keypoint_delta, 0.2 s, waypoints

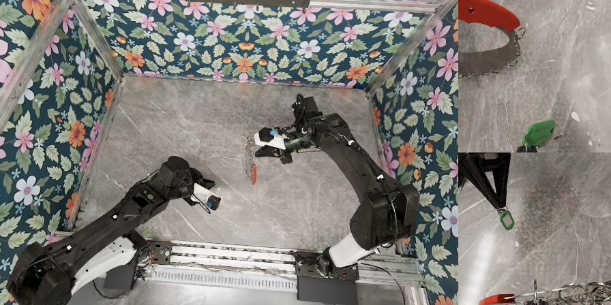R 99 685 300, -81 58 -9, -10 1 99, 1. L -57 758 225, 68 67 31, -28 62 -73, 2. Camera 884, 0 91 41, 100 0 0

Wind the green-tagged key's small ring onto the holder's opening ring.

R500501500499499506500499497 L504485489503462560492463551
